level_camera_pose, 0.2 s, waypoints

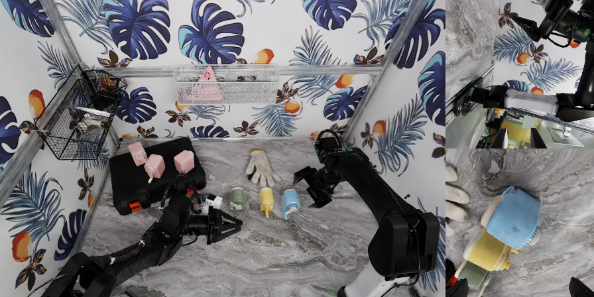R 283 722 443, -27 96 12, 48 24 -84, 88. L 42 674 305, 99 12 4, 11 -97 24, 21. Camera 872, 0 74 67, 100 0 0
R571681361473596512548524416088 L510668326599512504511403524021

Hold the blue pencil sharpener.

R571682362486596525563529428087 L511668326599512504511403524020
